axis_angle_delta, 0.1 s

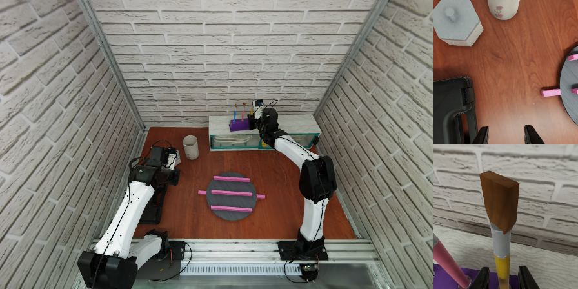R 594 -122 245, 92 28 -29, 29 -96 0, 26. L 261 259 192, 49 -9 -87, -18 -98 0, 34. Camera -117 65 879, 63 0 -78, 0 -100 0

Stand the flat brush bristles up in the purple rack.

right position: -3.5 -1.0 0.6; rotation: -0.29 0.96 0.02 0.4; gripper: 2.6
left position: 0.0 0.0 0.0; gripper: 3.4
